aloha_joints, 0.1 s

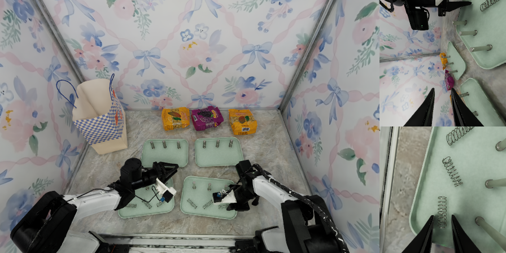R joints 11 77 33 -44 -25 -85, 169 -201 22, -5 42 -91, 99 11 -1, 32. L joints -33 83 29 38 29 102, 281 20 152, 42 -87 -25, -6 25 -97, 30. Camera -103 -56 878, 64 1 -76, -3 -100 -3
[-0.581, 1.450, 0.501, 0.662, 0.513, 1.784, 0.32, 0.186, 1.346, 0.568, -0.763, -0.429, -1.492, 0.35]

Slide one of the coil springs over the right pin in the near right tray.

[-0.581, 1.450, 0.501, 0.662, 0.513, 1.784, 0.33, 0.186, 1.346, 0.568, -0.763, -0.429, -1.492, 0.00]
